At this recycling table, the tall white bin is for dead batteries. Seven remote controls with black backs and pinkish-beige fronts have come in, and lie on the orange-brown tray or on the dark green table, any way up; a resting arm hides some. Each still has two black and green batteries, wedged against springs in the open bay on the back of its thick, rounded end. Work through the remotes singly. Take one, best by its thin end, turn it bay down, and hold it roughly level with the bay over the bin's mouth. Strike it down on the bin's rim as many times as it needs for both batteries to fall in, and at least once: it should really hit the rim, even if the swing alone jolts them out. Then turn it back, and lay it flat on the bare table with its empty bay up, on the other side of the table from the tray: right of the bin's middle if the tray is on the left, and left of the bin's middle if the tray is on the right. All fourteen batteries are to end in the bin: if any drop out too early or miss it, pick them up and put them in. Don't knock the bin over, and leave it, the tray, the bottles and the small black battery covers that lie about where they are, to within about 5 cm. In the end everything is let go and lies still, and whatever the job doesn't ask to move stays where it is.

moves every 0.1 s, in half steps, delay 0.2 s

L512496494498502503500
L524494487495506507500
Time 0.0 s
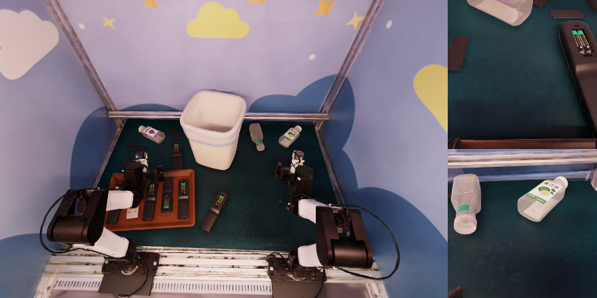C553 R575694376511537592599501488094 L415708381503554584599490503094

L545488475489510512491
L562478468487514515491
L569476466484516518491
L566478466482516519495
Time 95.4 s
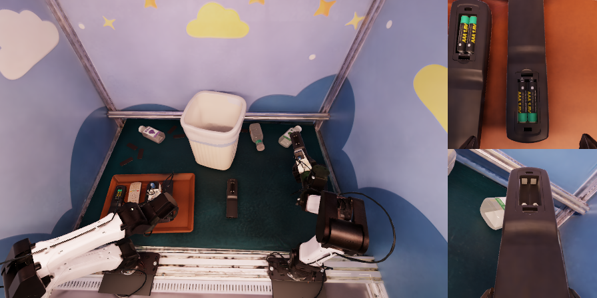C553 R591693379514530594589453501048 L436703329496584555600499509070

R499540460489504556490
R493542461490504555490
R491548464493504554490
R485552472497500545507
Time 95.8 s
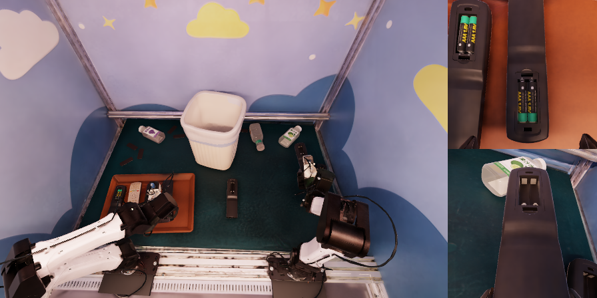C553 R595703373513545588597476497048 L436703329496584555600499509070

R482554480500498537500
R477532491504494525500
R479508505514492515500
R485498511519490508500
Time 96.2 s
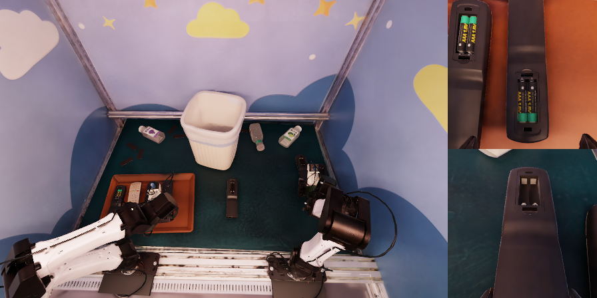C553 R596716367509556583600496492048 L436703329496584555600499509070

R484504508518490506500
R482506504514492505500
R483506500511492505500
R482508497508492506500
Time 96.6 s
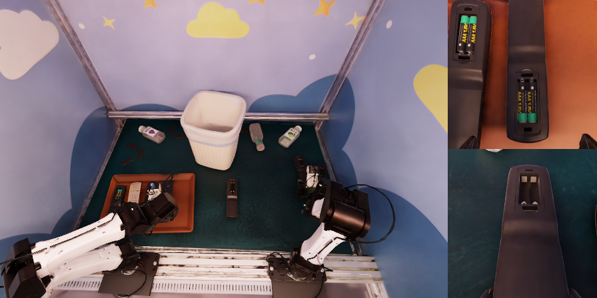C553 R596719368508553584600498492048 L436703329496584555600499509070

R483512496507492507500
R482508494505492506500
R480512493504492508500
R480514490503492507500
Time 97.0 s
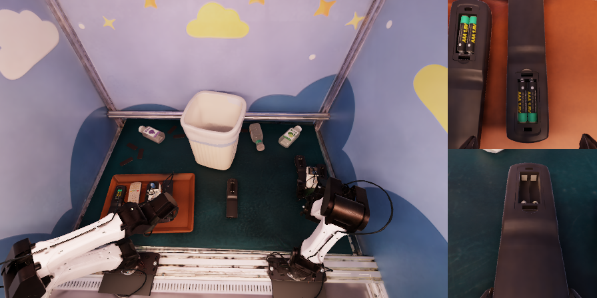C553 R596720369508551586600497492048 L436703329496584555600499509070

R480514490503492507500
R480510490501492508500
R480508490501492508500
R479506488500492507500
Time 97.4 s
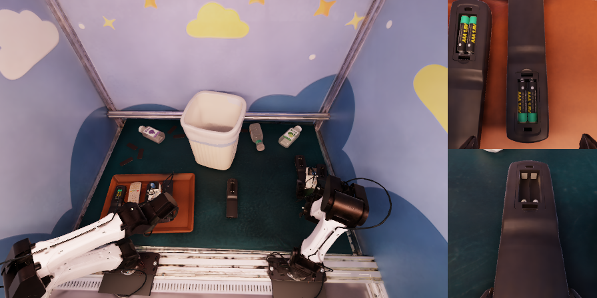C553 R596722369508550586600497492048 L436703329496584555600499509070

R479506488500492507500
R479506488499492509500
R481504492500494507500
R483504493500494507500
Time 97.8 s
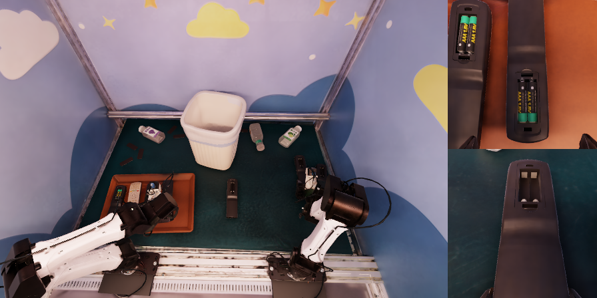C553 R596722369508549587600497493048 L436703329496584555600499509070

R486504495499494504500
R491504496
R494502498
R496502499
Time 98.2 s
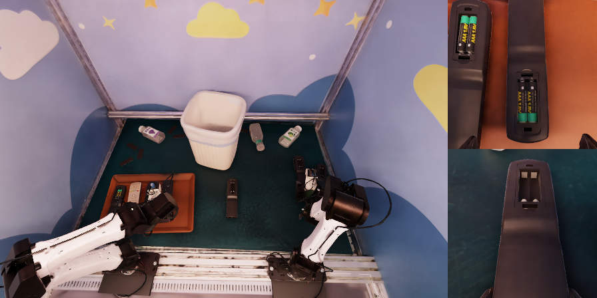C553 R595722368505549587600500494048 L436703329496584555600499509070

R497502498
hold
hold
R498498499499500502514 L500524510
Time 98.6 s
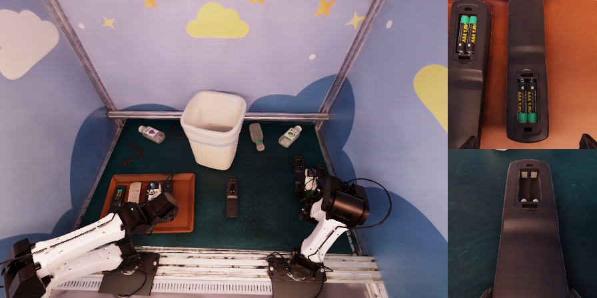C553 R594722368504549587600500495048 L436703329496584555600499509070

R498492499499500502514 L500546520500502500500
R497480500500500500510 L499570529
R500466503500500497500 L508578537501506498500
R502466504 L520552531502508494500
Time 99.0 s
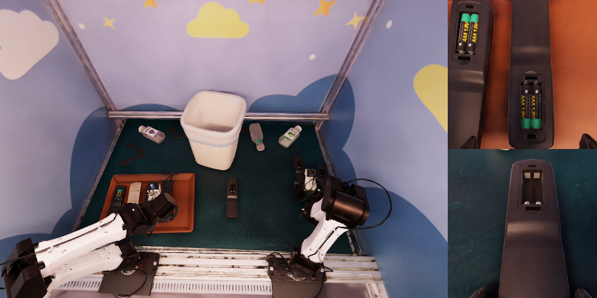C553 R594722367503550587600502496062 L435707330494584555599500511070

R490442510509492491500 L526540533504510491500
R480422515515484486500 L519542528503508492500
R462406515521474481500 L514542522499508494500
R451402514526466477500 L519530518500508493500
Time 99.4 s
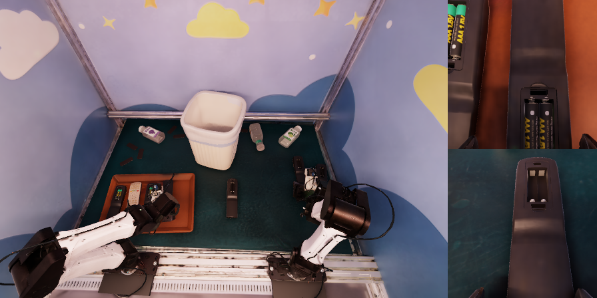C553 R592719366500553585600503498062 L434717334493584554599502511070

R440414509525462476500 L521512515502508494500
R433422504526458474500 L520504510502506494500
R430424504530456472508 L514504505499506494460
R430422502533456472508 L509504501498504496460
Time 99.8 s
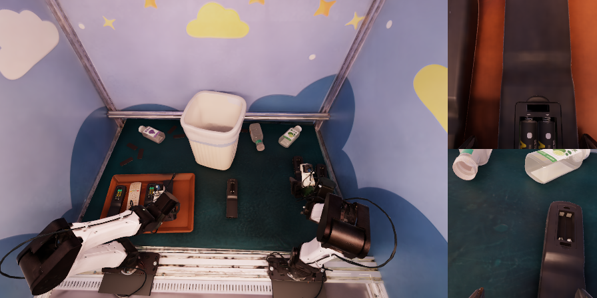C553 R584707367489545589599495515062 L434721337494583555600501510070

R430422502535456471508 L508506499497504498460
R428420500537456470500 L507506497497504498460
R430418502539456469507 L507506497497504498460
R430418499541456470505 L507506497497504498460
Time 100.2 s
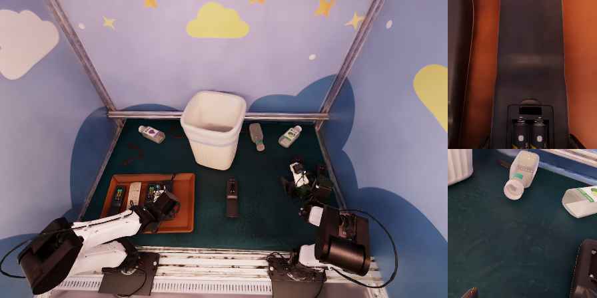C553 R572699366473537589592482536073 L435721337495583555600500509049

R431414497541458473500 L507496500
R431410497543458474500 L507488500
R431406500546460474500 L510470503502506501490
R433400501547460475500 L514452505502510504490
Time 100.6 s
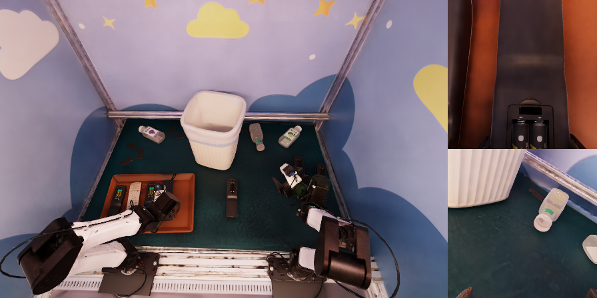C553 R560691364456528585579467552078 L435721337495583555600500508049

R435394505547462475500 L519428511509518511490
R437388506549462476500 L525408520517526517490
R436388503548464478500 L527402521524532525490
R436394501547464479500 L519404521530532531490
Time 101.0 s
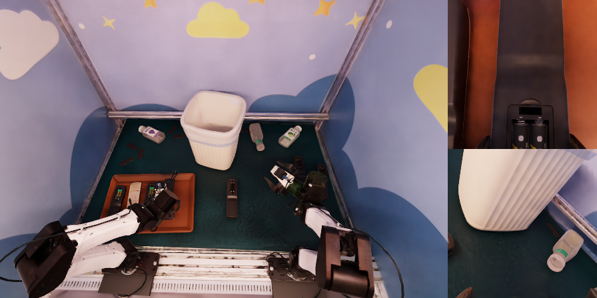C553 R548682362440521577562452562078 L437717337497583555600502502049

R435396498547464479500 L515410520532532535490
R436396496547464479500 L514410522533532536490
R436396496547464479500 L517408524536532536490
R436398493547464479500 L521402525537532534490
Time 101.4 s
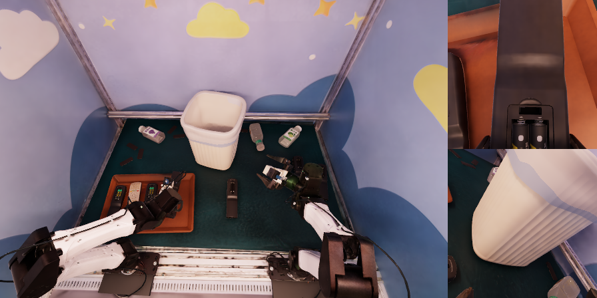C553 R537671361426515566544437564078 L442706339499577564598514483049

R434402492547462482500 L524398525539532535490
R434408490547462482500 L524396525540530533490
R433414491546462484500 L525392523540530533490
R431418493544462483500 L525388523540530531490
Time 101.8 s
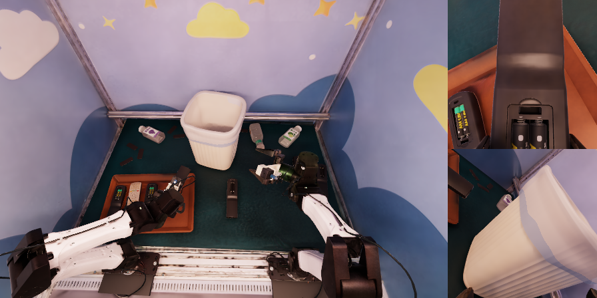C553 R526659359415511551525423558078 L446697341501569573589533467049

R431420493545462485500 L529380525541530529490
R431422493545464485500 L530374527540532526490
R431426493544464487500 L533372526540532526490
R429428493545464488500 L536370526540534523490
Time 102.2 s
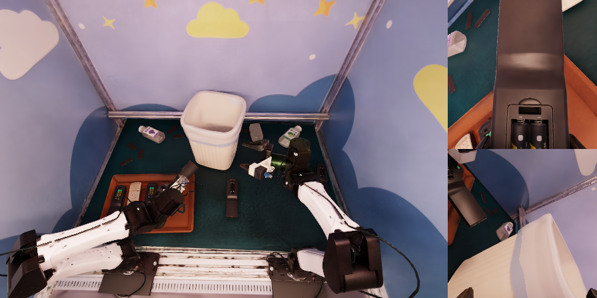C553 R515649357406510532507412547078 L449687343504560580573553457049

R454448496535476493500 L537372524540534523490
R477468498523488495500 L537372524538534522490
R496482502514498498500 L538372522538536522490
R498478506513502499500 L541372522536536521490
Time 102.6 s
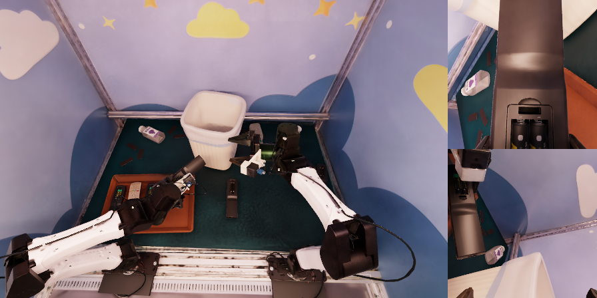C553 R505641355402511516495406533078 L454675346511550586554569452049

R497474508514502500500 L544372521538536520490
R497472510513502502500 L544372521538536520490
R497474510512502501500 L544378521539534518490
R497482508509502501500 L541388522536530516490
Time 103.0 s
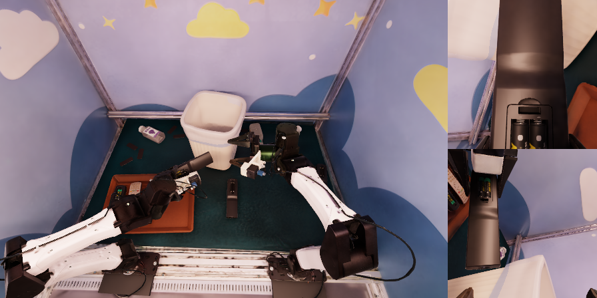C553 R505641354402512515494405531078 L459663349520542588532583453050

R498492506506502502500 L537398517531526512490
R499498504 L528414513525518503490
R499502504 L525418510523516499490
R500504503 L522422511521514495490
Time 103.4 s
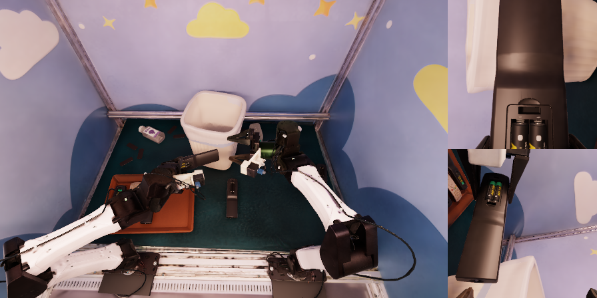C553 R505638355402510516494404527078 L464655352528536589513590459049

R500506503 L521422512519512494490
R500508500 L519420511520510492490
R500508500 L519420508520510490490
R501508498 L516422509520510490490
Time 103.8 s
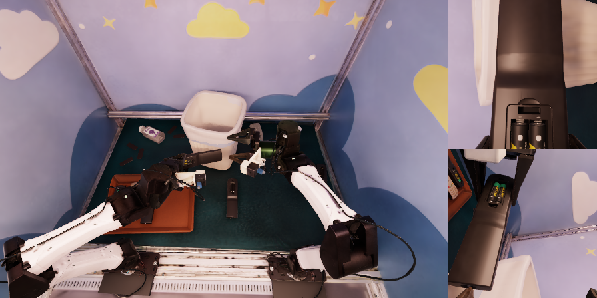C553 R505638355402509517495403525078 L466652354532535588503592462049

R501508498 L516422509520508490490
R501506498 L516422509518508488490
L514426505516506484490
L509432504514504483490
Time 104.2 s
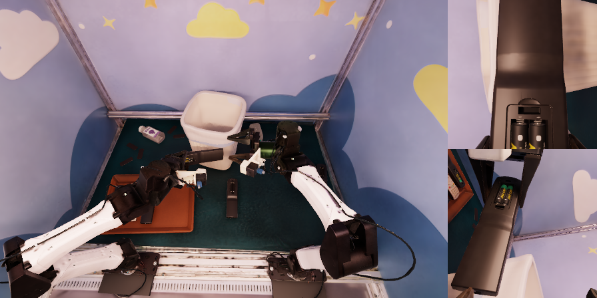C553 R505638355402510517495404527078 L467649355534533588498594465049

L508436503513502482490
L506436502513500482490
L506436502514500480490
L506436502512500479490
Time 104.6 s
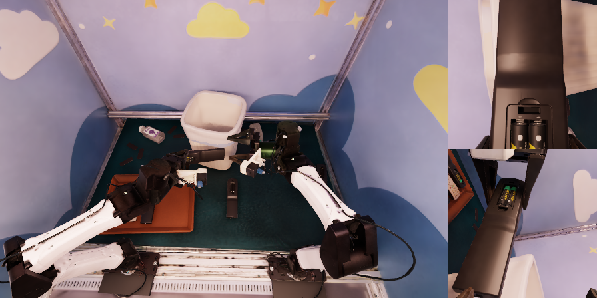C553 R505639355402510517495404527078 L468649355535533587496594466049

L506444502511500481490
L503458500508500486490
L500478500504500491490
L497492498
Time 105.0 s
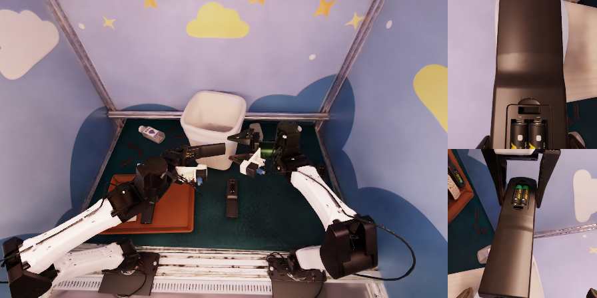C553 R505639355402510517495404527078 L469642356537527589501596471049

L497498498
hold
L498504499
L500506500
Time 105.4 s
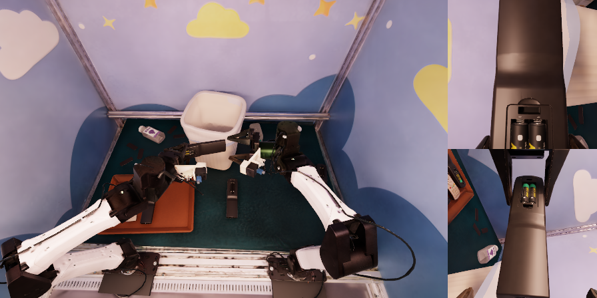C553 R505639355402510517495404527078 L469640356538524589504596472049

L500506500
L500506500
L500506500
L500506500
L500506500
L500506500
L500506500
L500506500
L500506500
L500506500
L500506500
R477506511499500504500 L500506500
R454512523499502509500 L500506500
R436514535499502509493 L500506500
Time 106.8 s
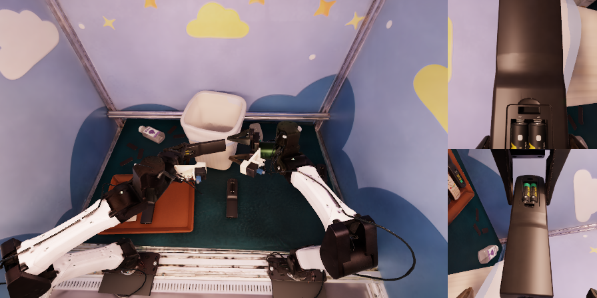C553 R504639355402510517495404527078 L469640355538524589505596472049

R427514546500504507493 L500506500
R447502543501506506493 L500506500
R464486536507508505500 L500504500
R480474525507508505500
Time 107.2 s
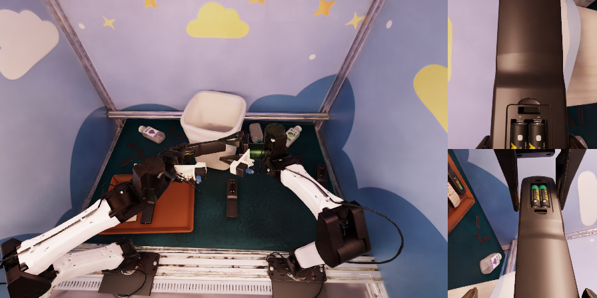C553 R495644358401508514496405531071 L469641355538525589504596472049

R489472519509506504500 L502496501
R493476517507504505500 L502496501
R494478515507504505500 L502496501
R494480515505504503460 L500496500
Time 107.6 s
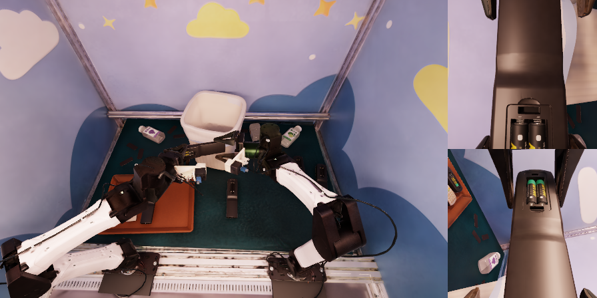C553 R493644360401508515497405531069 L469641355538525589504596471049

R492482514506504502460 L500496500
R493486513504504501460 L500494500
R496488509503502502460 L502494501
R498488506503504502460 L500494500
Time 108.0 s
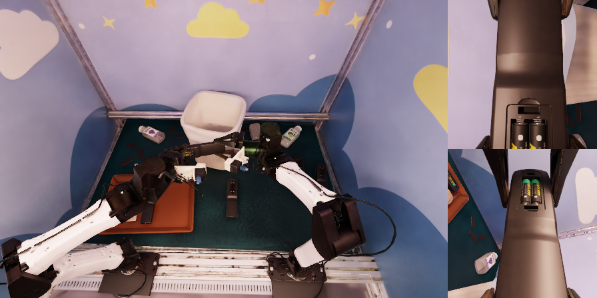C553 R492643361401507515498404529048 L469641356538525589504596471049

R499490504502504501460 L503496500
R499490504 L503496500501500498522
R499490504 L503496500500500500522
R499492504 L503498500498500499520
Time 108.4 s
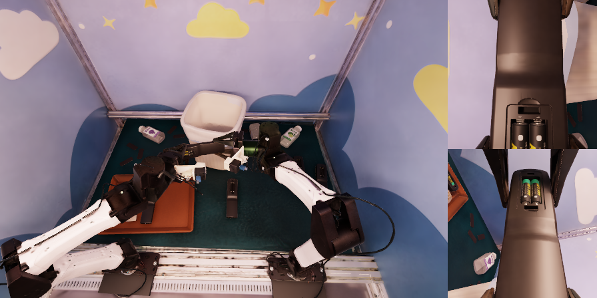C553 R492643361401507515498404529048 L468641356537525590504596472050

R502498497 L501504498
R501504491 L500506497
R501504491 L500506497
R501504491 L491504479497500505506
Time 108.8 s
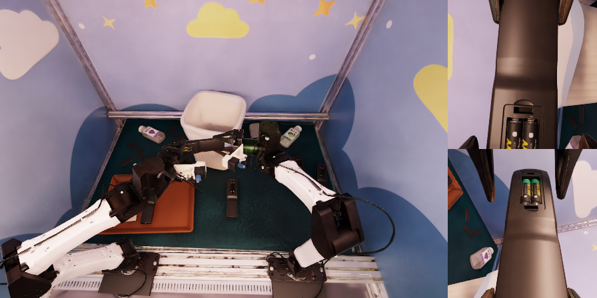C553 R492641363402506519500404529048 L469640356537523590506596473070

R501504491 L481502462497500505506
R506500492504496501490 L470494439
R513494492509500501490 L455486429
R528486495517504500490 L447504443494488501500
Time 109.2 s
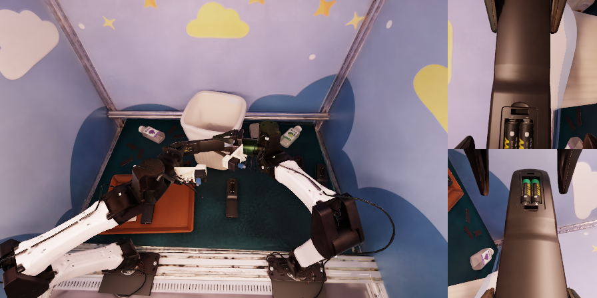C553 R492641363402506518500404529048 L469639352540524588505596472075

R540478496523508502490 L445524463487480501500
R556460501538512502490 L444550492476470495500
R565448502548514502490 L444568507469464492500
R563442508555514502490 L443574518466458486500
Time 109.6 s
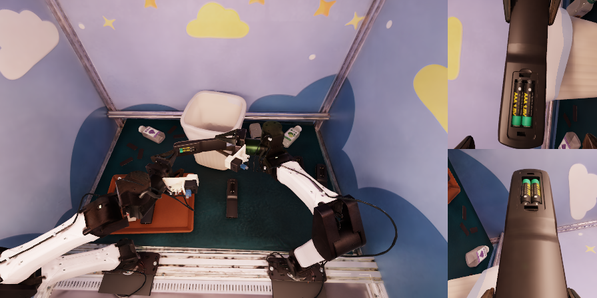C553 R495640363402504520501403523048 L464636342540524588509595470075

R560444516558514502490 L442578523466456483500
R553448526559512500490 L440580526467456481500
R548450532560510499490 L441582524467456481500
R545450544561508497490 L442584520467456481500
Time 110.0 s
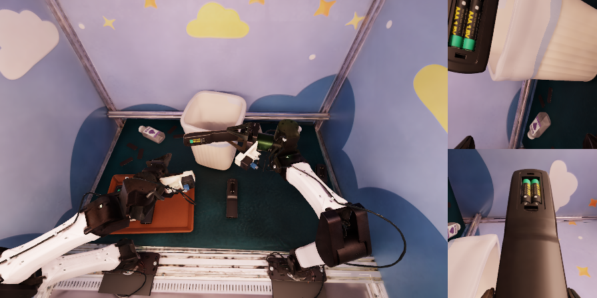C553 R505631366404496528503400498048 L458644344528534590523588459075

R541450556561508497490 L444590517464458482500
R540456568561508497490 L442592513464458482495
R539462570562508495490 L441592507462460480495
R539468572562506495490 L444594502462462480493
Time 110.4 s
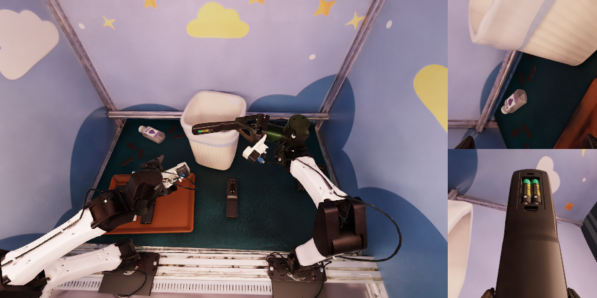C553 R512625372405489529502404471048 L451652347515544588544577454075

R541474573562508493490 L447596499460464481500
R544480573562508493490 L450596498458464483495
R546484573562510493490 L451596497458464483500
R548490571561512494490 L452594495458464483500
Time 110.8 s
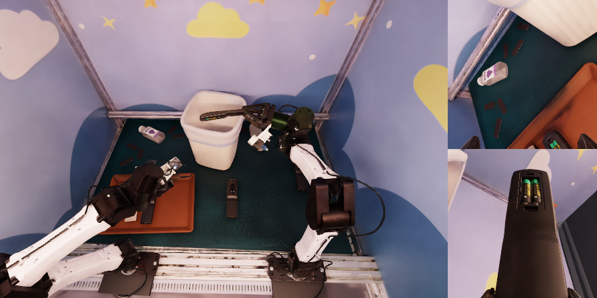C553 R517621384405484526499417445048 L443661349505556583562563454067

R549494572558512495490 L451592492458466483500
R548498571557516496490 L451592492457466481500
R546500573557518499490 L453592491457466481500
R544504573555520502490 L454592489457466481500
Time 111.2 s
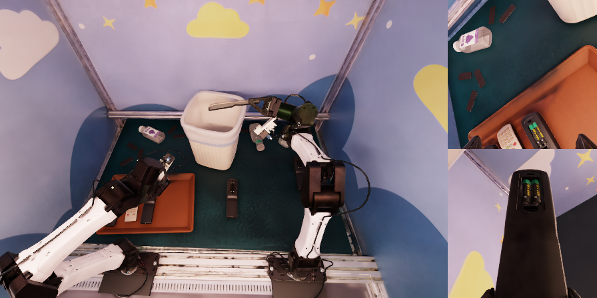C553 R524620395405480524494437423048 L437670351498569572578547458065

R541508576555520505490 L455590487457466481500
R536512577555522510490 L453588486458466480500
R535514579553524516490 L454586485458466480500
R529514577551526522490 L458584483458466480500
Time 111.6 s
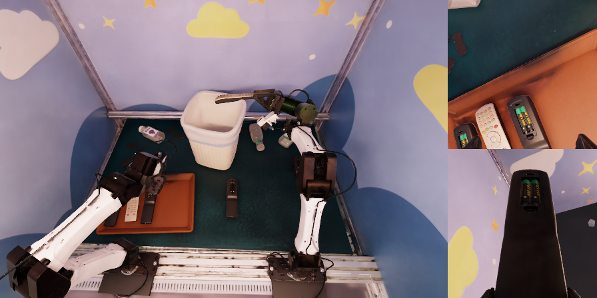C553 R529622405406476522488462408048 L430680353494581559590530467065

R527514576547528527490 L460582481458468480500
R524504556533524526490 L473564479469478485500
R523494541518520523490 L475554477472480487500
R520484527508516520490 L476548478475482487500
